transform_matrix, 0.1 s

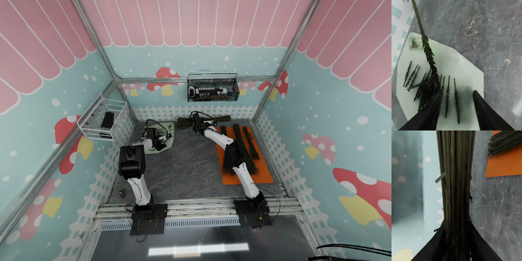R 578 -48 165, 83 -29 -47, -51 -9 -85, 36. L 462 273 40, 52 -27 -81, -80 -48 -35, 55. Camera -126 55 884, 65 -4 -76, -5 -100 2
right matrix: -0.202 -0.512 0.835 0.578 -0.953 -0.094 -0.289 -0.048 0.226 -0.854 -0.469 0.165; gripper: 0.036
left matrix: 0.294 -0.802 0.519 0.462 -0.835 -0.480 -0.269 0.273 0.465 -0.354 -0.811 0.040; gripper: 0.055

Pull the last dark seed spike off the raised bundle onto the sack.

right matrix: -0.200 -0.513 0.835 0.578 -0.953 -0.094 -0.286 -0.048 0.225 -0.853 -0.470 0.165; gripper: 0.000
left matrix: 0.290 -0.749 0.596 0.502 -0.816 -0.518 -0.255 0.237 0.500 -0.413 -0.762 0.078; gripper: 0.033
